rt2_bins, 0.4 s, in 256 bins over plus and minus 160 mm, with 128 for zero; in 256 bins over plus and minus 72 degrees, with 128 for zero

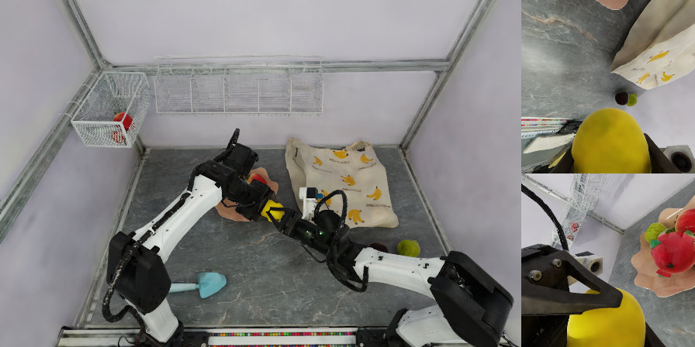R 296 22 210, 62 78 -12, 30 -38 -87, 51. L 304 28 214, 6 -61 -79, 72 -52 46, 48. Camera -112 57 891, 63 0 -78, -1 -100 -1

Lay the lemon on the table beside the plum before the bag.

0 128 128 126 128 129 128 229 127 128 129 128 128 128 223
